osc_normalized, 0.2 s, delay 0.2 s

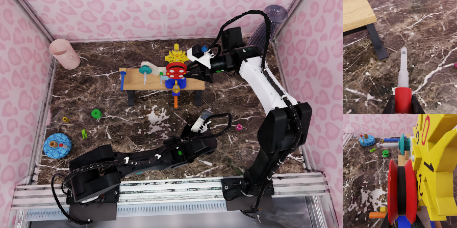R 404 -76 229, 4 90 -42, 100 -5 -1, 24. L 239 -132 103, 71 -40 -58, -51 -86 -2, 18. Camera 5 -2 879, 34 -1 -94, -4 -100 0

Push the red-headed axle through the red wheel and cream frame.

[0.000, 0.000, 0.000, 0.000, 0.000, 0.000, 0.78, 0.035, 0.097, 0.147, -0.002, -0.014, 0.134, 0.92]
